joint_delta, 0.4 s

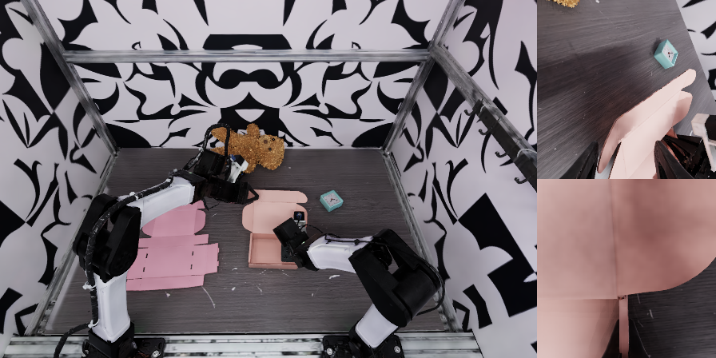R joints 37 93 38 -11 19 36, 289 -157 17, 50 -3 -87, -5 -100 1, 5. L joints -28 115 84 -18 29 -16, 419 -7 124, 26 -69 -68, -45 -71 54, 52. Camera -120 -52 878, 63 -2 -78, -1 -100 1

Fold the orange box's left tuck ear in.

R500500500500500500495 L481506514477455481501
